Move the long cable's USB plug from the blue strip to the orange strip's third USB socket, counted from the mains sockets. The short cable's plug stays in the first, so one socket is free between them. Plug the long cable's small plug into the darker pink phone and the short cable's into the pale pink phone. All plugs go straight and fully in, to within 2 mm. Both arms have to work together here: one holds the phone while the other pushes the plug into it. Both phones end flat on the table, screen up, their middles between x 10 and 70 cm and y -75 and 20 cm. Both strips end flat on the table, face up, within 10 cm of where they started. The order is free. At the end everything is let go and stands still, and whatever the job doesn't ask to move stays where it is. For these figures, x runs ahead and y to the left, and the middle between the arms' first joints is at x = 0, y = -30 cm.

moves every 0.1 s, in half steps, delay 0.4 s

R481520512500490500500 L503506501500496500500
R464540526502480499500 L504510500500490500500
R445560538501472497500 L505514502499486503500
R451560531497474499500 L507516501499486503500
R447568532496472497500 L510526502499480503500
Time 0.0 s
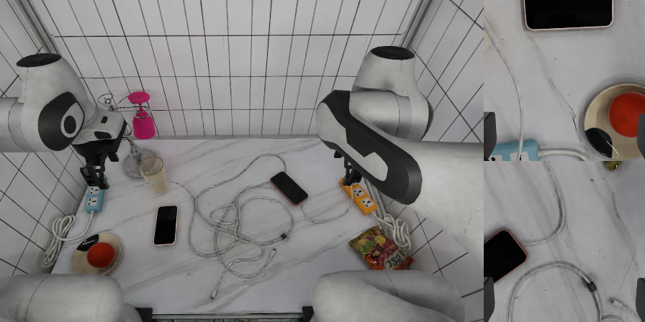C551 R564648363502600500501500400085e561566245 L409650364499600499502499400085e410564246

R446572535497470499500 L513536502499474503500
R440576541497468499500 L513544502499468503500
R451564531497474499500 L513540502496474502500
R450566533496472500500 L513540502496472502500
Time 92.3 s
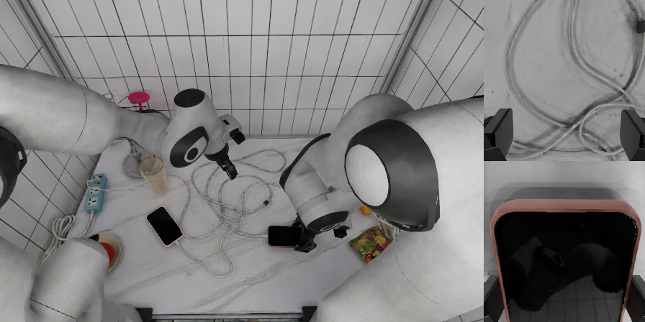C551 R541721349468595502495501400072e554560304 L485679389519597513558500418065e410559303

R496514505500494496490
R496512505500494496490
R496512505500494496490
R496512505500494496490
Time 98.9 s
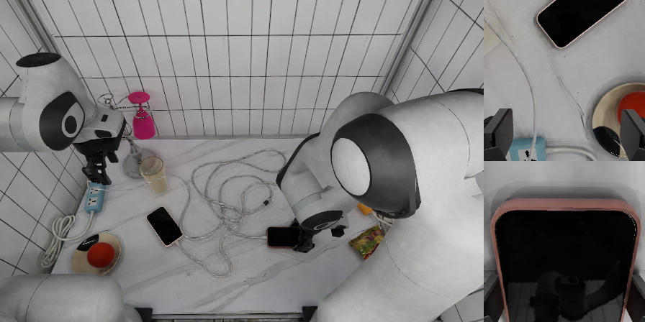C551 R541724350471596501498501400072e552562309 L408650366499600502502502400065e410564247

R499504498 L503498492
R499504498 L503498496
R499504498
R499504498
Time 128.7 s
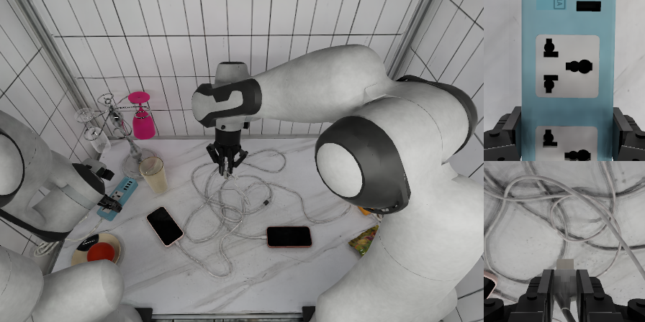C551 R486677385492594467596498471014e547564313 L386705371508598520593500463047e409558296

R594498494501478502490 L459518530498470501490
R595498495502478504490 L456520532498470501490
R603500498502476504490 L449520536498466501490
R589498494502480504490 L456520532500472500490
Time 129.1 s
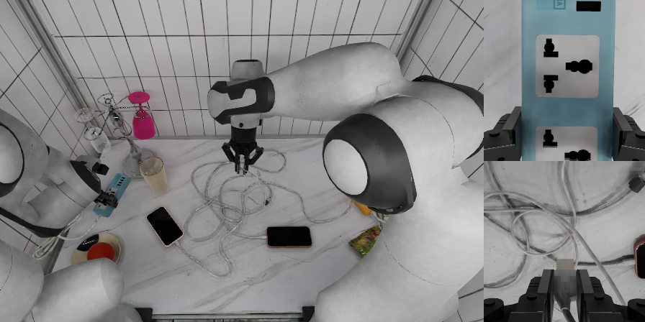C551 R499677387495594467598498481014e550564312 L381705375506598520597500476047e407558299

R592500495499480503490 L451522532500472500490
R593500496499478503490 L448526534500470500490
R599500500499476503490 L443526537498468501490
R584500496500480504490 L452526534498472501490
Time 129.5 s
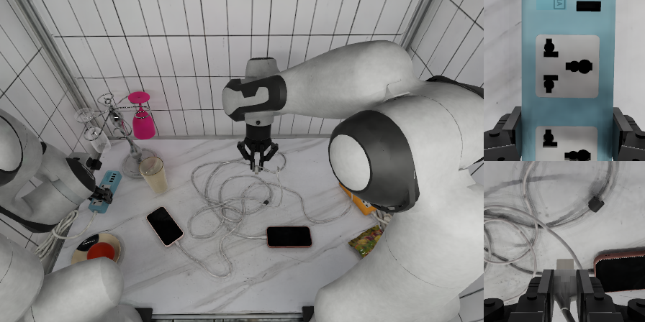C551 R511678390498594467600498490014e552563312 L375706378503598520599500489047e404559302

R586502500500480504490 L460536532501476502490
R587502502500478504490 L470548529504480503490
R595504504499476503490 L475558529505480502490
R580504501499480503490 L481556524504482500490
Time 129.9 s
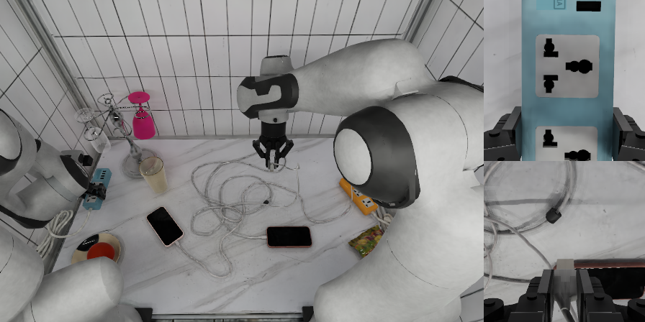C551 R524678393502594466600498500014e554563312 L367707382500598520600499502047e400561306

R582506505499480503490 L490554519504488500490
R583508508500478504490 L495552516504494500490
R591508513500476504490 L500550513507496501490
R576510512498480505490 L501542511505498502490
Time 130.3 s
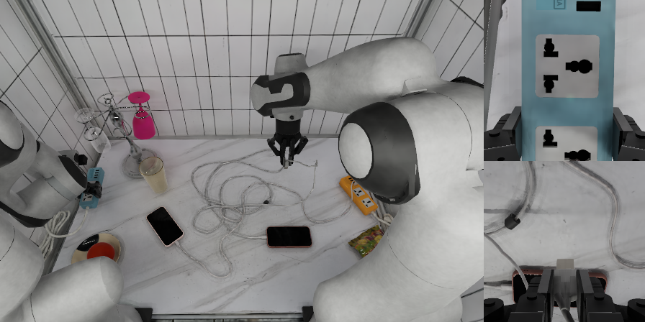C551 R536678396505594467600498509014e556563313 L362710385497598522599500512047e397563311

R576510516498480505490 L503536510
R579512522500478504490 L503528510
R586512527500474504490 L504524512
R574512524500478504490 L504520512
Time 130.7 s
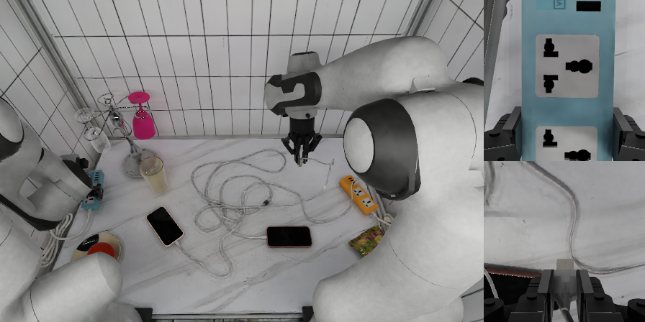C551 R549678398508594467598498518014e558563313 L360716386496597524599500515047e392566316

R577518525500478504490 L503520510
R579524526502478504490 L504520507
R586528527502476504490 L504522507
R573526523502478504490 L504520507
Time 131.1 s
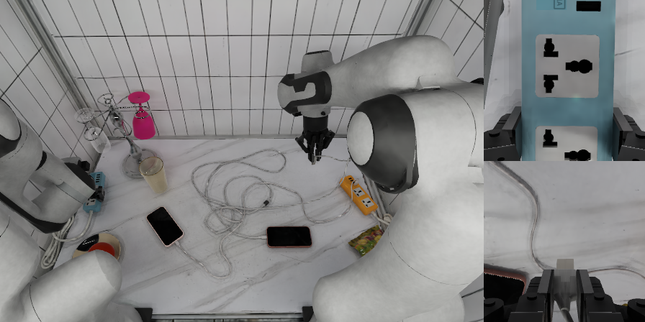C551 R560679401511594468596498527014e560564315 L360718386496597524599500515047e389568319

R573534518503484505490 L504518507
R575542517503488505490 L504516507
R581550516503490505490 L504516507
R567546512502492504490 L505516506
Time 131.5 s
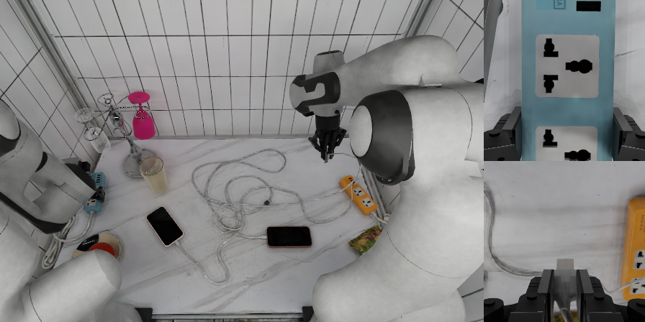C551 R572681404514594468593498536014e562565318 L360719386496597524599500515047e389569319

R566552510502494504490 L505516506
R561554509502496504490 L505516506
R557554509502496504490 L505514506
R553550506502496504490 L506510503
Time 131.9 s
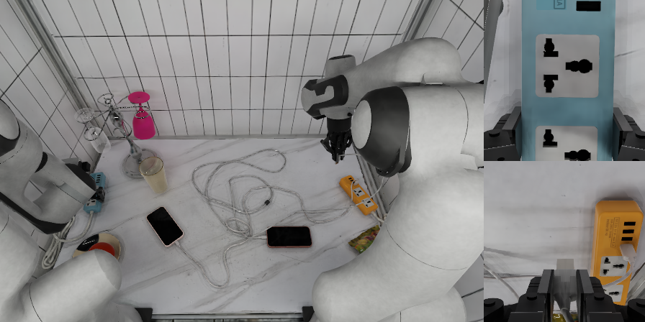C551 R583686406515594469592498540014e565567322 L360719386496597524599501515047e388569319

R544542506504494503490 L507508501
R537534506505494504490 L511506499
R530528505505494504490 L510506497
R525522505505496504490 L510506497
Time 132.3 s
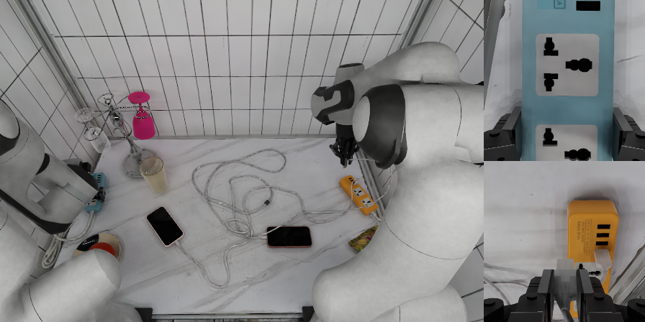C551 R592693406515593468592499540014e567570326 L360720387495597525599501515047e387570321

R523520506504496503490 L510506497
R522518504504496503490 L510506497
R522518504504496503490 L510506497
R522520504504496503490 L510506497
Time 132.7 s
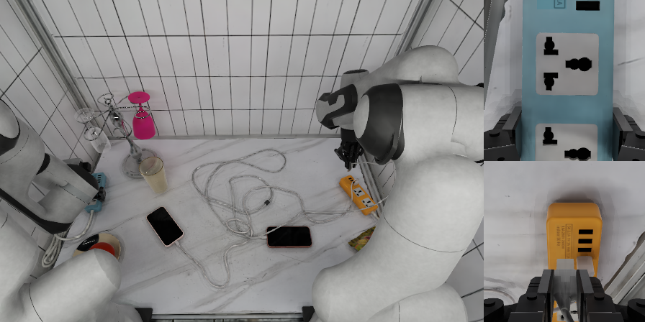C551 R597697406515594468592499540014e569572329 L360721387495597525599501516047e387570321

R520516503504496503490 L510506497
R515512503504494503490 L510504497
R511510503504494503490 L510506497
R509506504504496503490 L510506497
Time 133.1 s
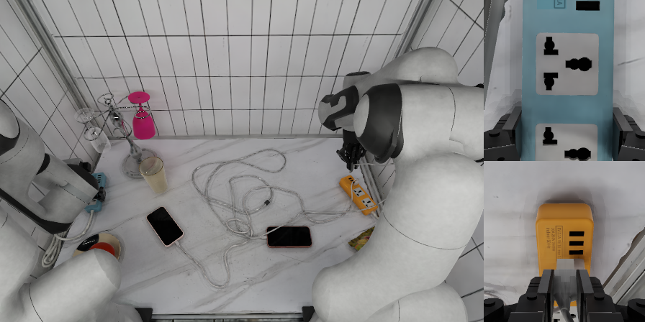C551 R599699407515594468592499540014e570573330 L360721387495597525599501516047e387570321

R508506503504496503490 L510504497
R508506503504496503490 L510504497
R507506501 L510504497
R504504498 L510506497
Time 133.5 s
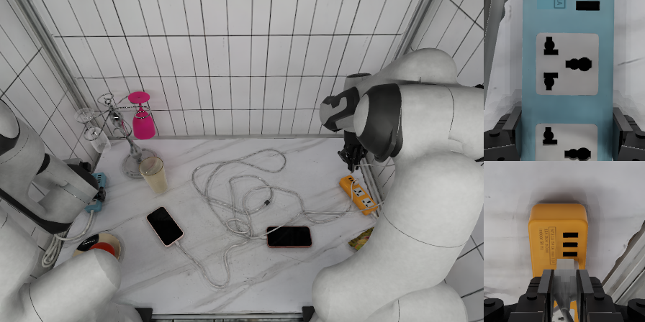C551 R600700407515593468592499540014e570573331 L360721387495597525599501516047e387570321

R498502496 L510504497
R495502496 L510504497
R493500495 L510504497
R493500495 L510504497
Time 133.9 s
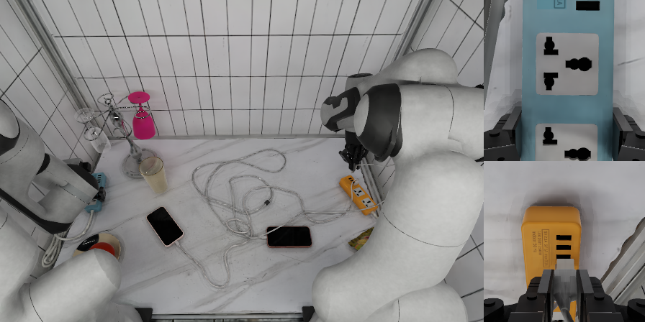C551 R601701407515594469591499542014e570573331 L360721387495597525599501516047e387570321

R493500495 L510504497
R494498497 L510504497
R495498498 L510504497
R497496499 L510504497
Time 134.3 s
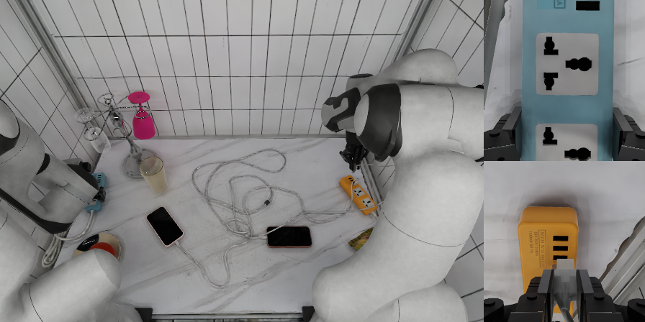C551 R602701407515594470591499542014e570574331 L360721387495597525599501516047e387570321

R497496499 L510504497
R497496499 L510504497
R499496498 L510504497
R499496498 L510504497
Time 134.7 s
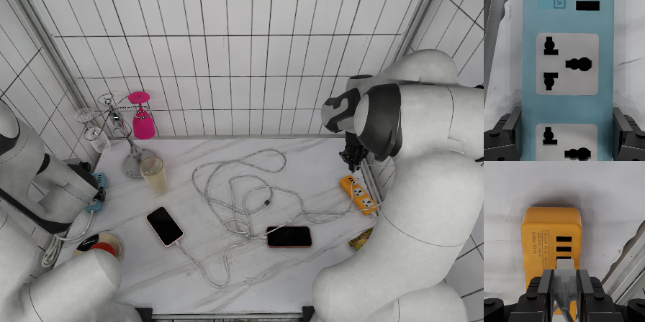C551 R601702407515594469591499542014e570574331 L360721387495597525599501516047e387570321

R501496497 L510504497
R501496497 L510504497
L510504497
L510504497
L510504497
L510504497
L510504497
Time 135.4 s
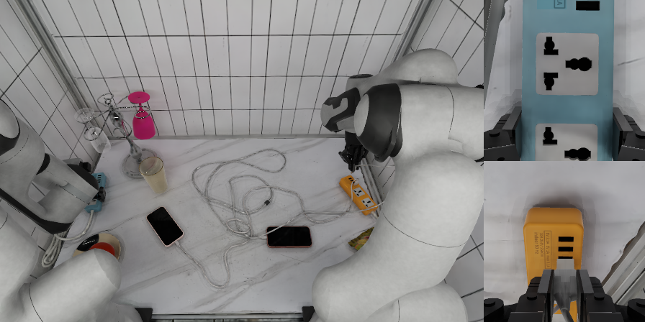C551 R601701407515594470591499542014e570573330 L360721387495597525599501516047e387570321

L510504497
R502508499 L510504497498500496517
R503516496 L510504497498500496517
R504522495501500502490 L510504497498500496517
R504528495 L507504496499500498513
R505532497499502503490 L499480494
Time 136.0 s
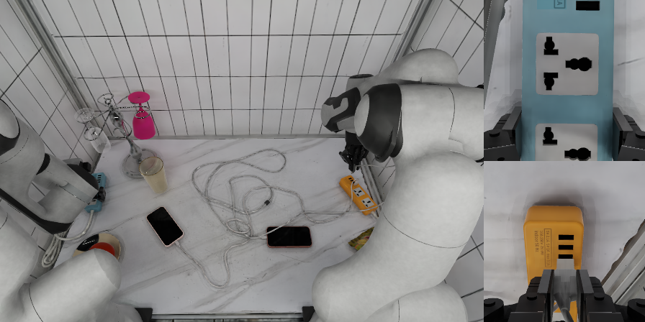C551 R601701407515594470591499542014e570573330 L360721387495597525599501516047e387571321

R506534499 L494460489
R507536501 L495430482
R508538503 L497404472
R508532503 L499404469
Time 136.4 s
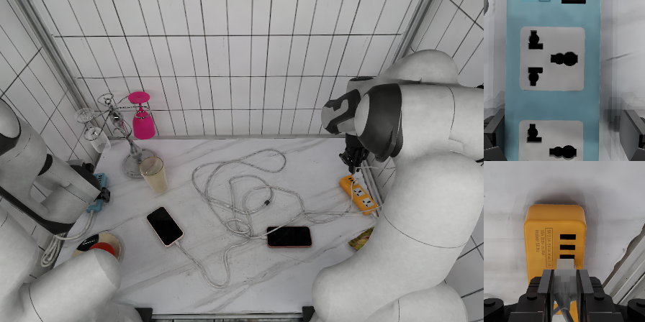C551 R601703406514594470591500542014e570573330 L362722387496597525599500515065e386571322

R507526505 L506394456
R505520506 L511394447
R506514508 L511408447
R506514508 L510414443
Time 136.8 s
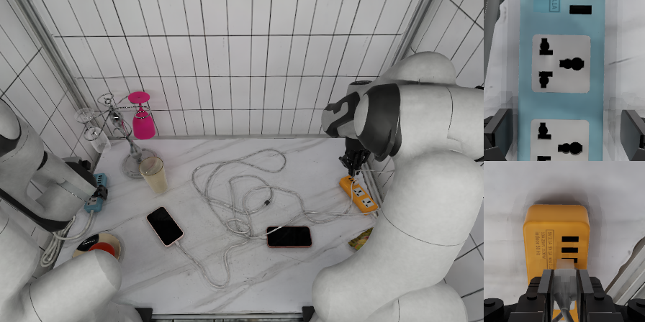C551 R601706404514594469591500541014e570574331 L360717387497597525599500516065e390568318

R506514508 L511422444
R504512507 L512432446
R504510507 L512440451
R499506507 L511448456
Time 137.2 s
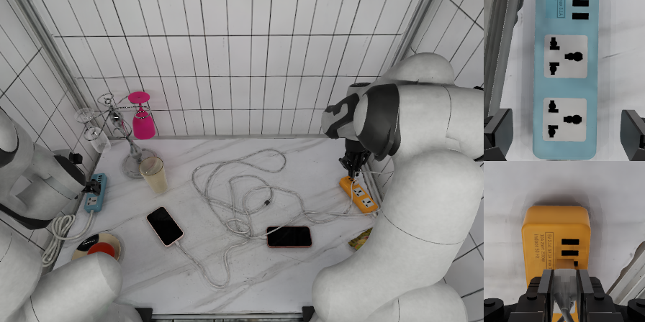C551 R602707404514594469591500541014e571574332 L360706384496597525599500515065e398562307

R498502510 L507456458
R497498508 L505462461
R498496505 L503466462
L503468462
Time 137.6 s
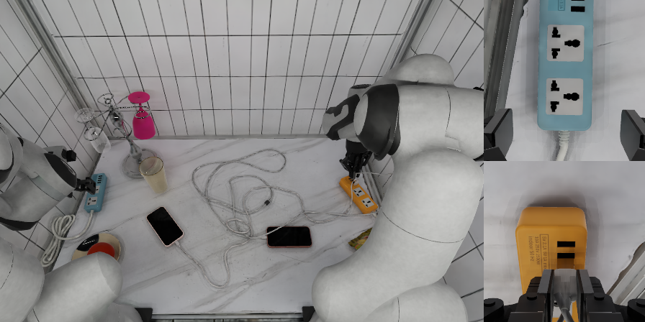C551 R603709404513594469591500541014e571575333 L361698380496597526599500515065e404558298

L501470463
L502472465
R500500496 L501476468
R498500496 L502482470
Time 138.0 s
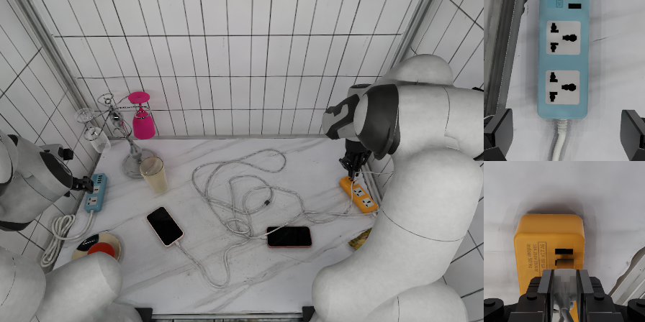C551 R602709405513594470591500541014e571575333 L362694378496597526599500515065e407557292

R498498496 L501486472
R498498496 L502488474
L500490475
L500490475
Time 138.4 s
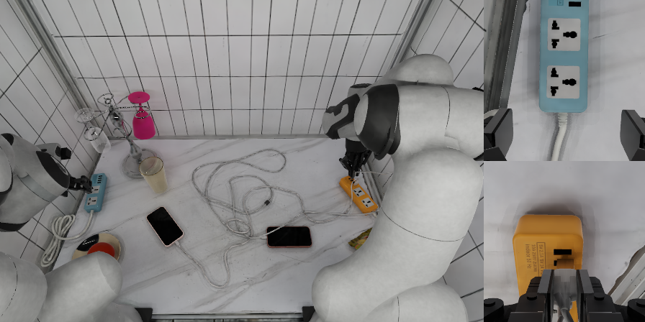C551 R602709405513594470591500541014e572575333 L362691377496597526599500515065e409557289

L500490479
L501490486
L503494492
L504498498
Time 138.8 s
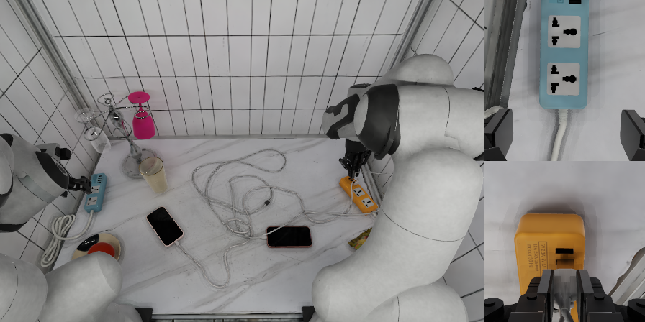C551 R602709405513594469591501541014e572576333 L362691376496597525599500515065e409557288

L501500502
L500504504
L500504504
L500504504
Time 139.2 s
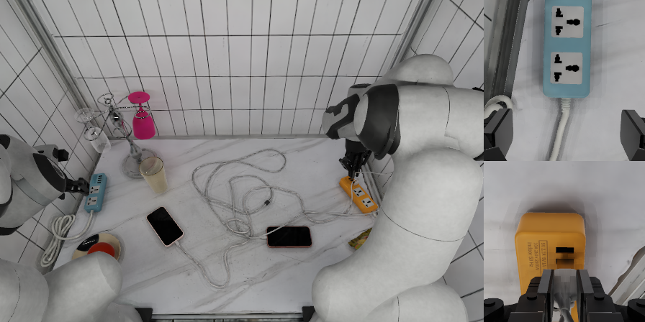C551 R602709405513594469591501541014e572576333 L362690373496597525599501516065e411556285

L500504504
L500504504
L500504504
L500504504
L500504504
L500502504
L498502505
L498500505
L498498505
L497498504
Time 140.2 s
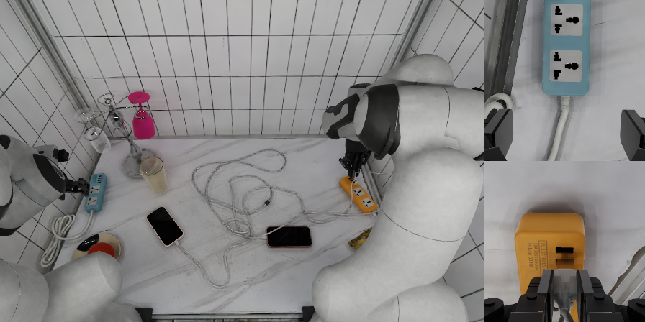C551 R602709405513594469591501541014e572576333 L362690373496597525599500516065e411556285

hold
hold
hold
hold
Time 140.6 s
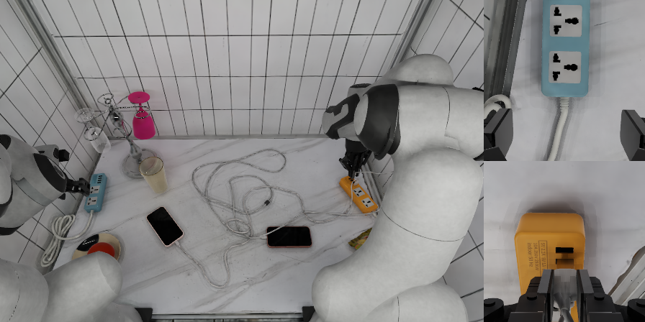C551 R602709405513594469591501541014e572576333 L362690373496597525599500516065e411556285

R500502496
R499504494
R501508493
R502510490
R503512489
R503514489
R504516491
R505516493
R506516495
R506516495
R506516495
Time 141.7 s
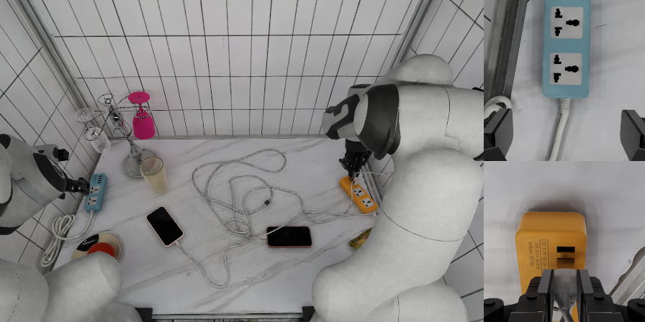C551 R602709405513594469591501541014e572576333 L362690374496597525599500516065e411556285

R507516496
R505514497
R506514499
R504512500
R504510500
R505508502
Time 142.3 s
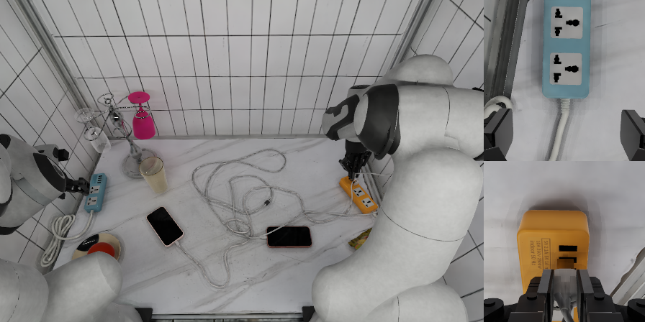C551 R602709404513594468591501541014e572576333 L362690374496597525599500516065e411556285

R506506503
R507506505
R505506506
R506506508
R506506508
R506506508
R504502507
R504500507
R504498507
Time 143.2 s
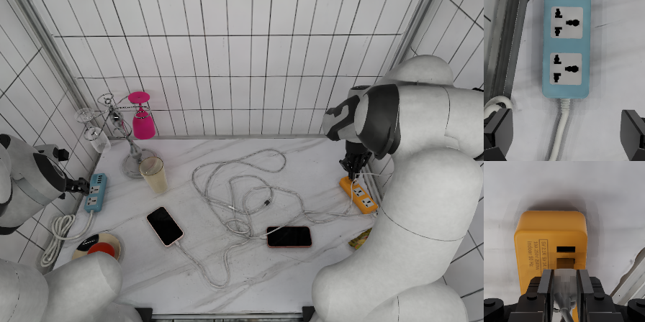C551 R603710404513594469591501541014e572576333 L362690374496597525599500516065e411556285

R504498507
R504498507
R504498507
R504498507
R504498507
R503500505
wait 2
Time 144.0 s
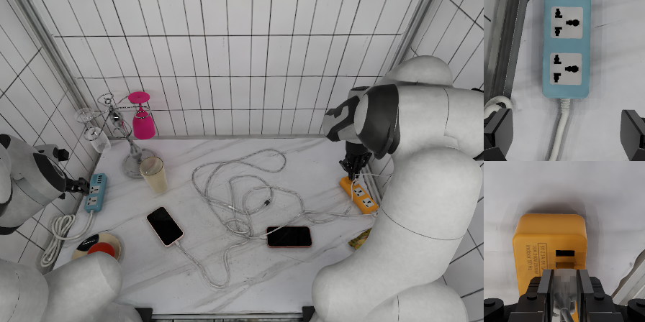C551 R603711404513594469591501541014e572576334 L362690374496597525599500516065e411556285

hold
hold
hold
hold
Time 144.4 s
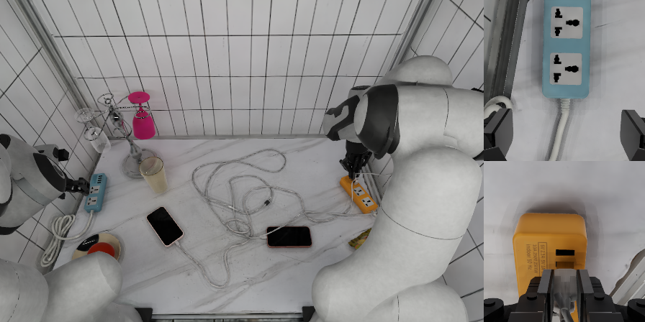C551 R603711405513594469591501541014e572576334 L362690374496597525599500516065e411556285

R500504500
R502508499
R503514501
R503520501
R504524503
R505530504
R505532504
R505536506
R505534504
R505534504
R504524503
R503524501
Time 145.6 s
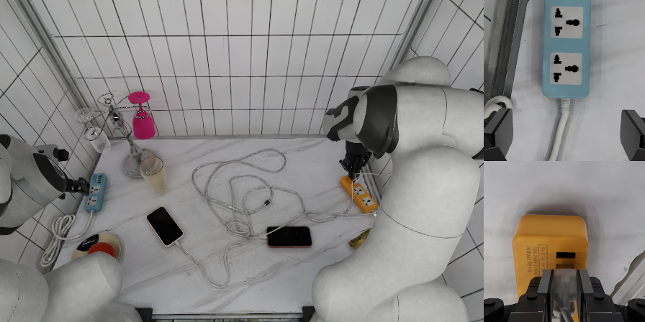C551 R603711405513594469591501541014e572577335 L362690374496597525599500516065e411556285

R502516499
R501510497
R500504496
R497498495
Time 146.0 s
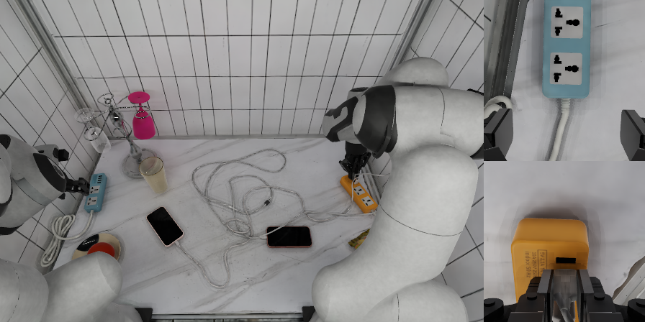C551 R604713406513594469591501541014e572578336 L362690374496597525599500516065e411556285

R497498495
R497498495
R497498495
R497498495
R497498495
R497498495
R497498495
R497498495
R497498495
R497498495
R497500495
R497500495
R497500495
R498500496
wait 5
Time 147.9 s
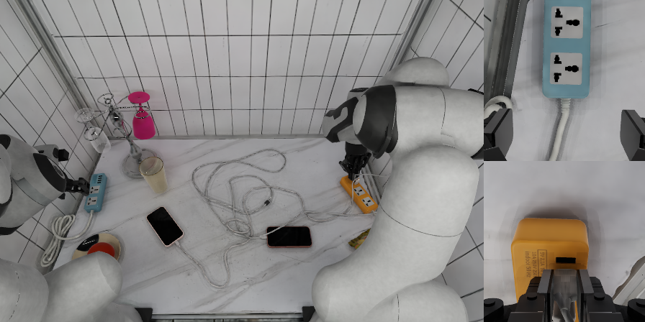C551 R603713405513594469591501541014e572577335 L362690374496597525599500516065e411556285

R500500500500502500527
R500500500500502500527
R501500502500502500526
R499498503500500500518
R500498504500500500510
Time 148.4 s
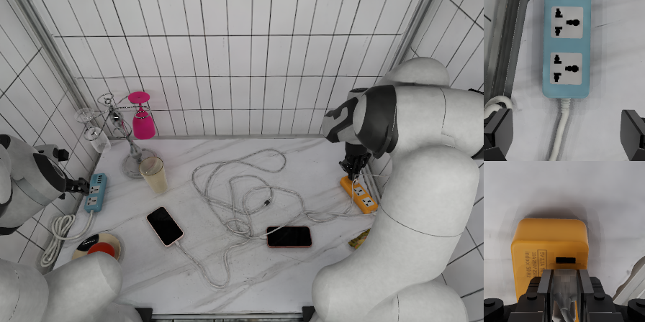C551 R603713405513594469591501541015e572577335 L362690374496597525599500516065e411556285

R500498504
R500498504
R502498504
hold
